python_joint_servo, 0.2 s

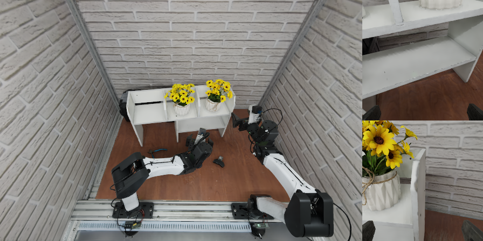R joints 1 66 42 24 -14 0, 402 -257 317, 97 26 -2, 26 -97 -1, 94. L joints -61 99 59 15 -47 -16, 326 -46 197, 94 -20 -29, -22 -97 -5, 94. Camera -129 58 885, 64 0 -76, 1 -100 0
right.servo_j([0.020, 1.159, 0.735, 0.411, -0.252, 0.001])
right.gripper.move(0.094)
left.servo_j([-1.073, 1.731, 1.038, 0.258, -0.826, -0.274])
left.gripper.move(0.094)

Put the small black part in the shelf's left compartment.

right.servo_j([-0.121, 1.145, 0.772, 0.358, -0.434, -0.002])
left.servo_j([-1.125, 1.779, 1.067, 0.186, -0.760, -0.340])
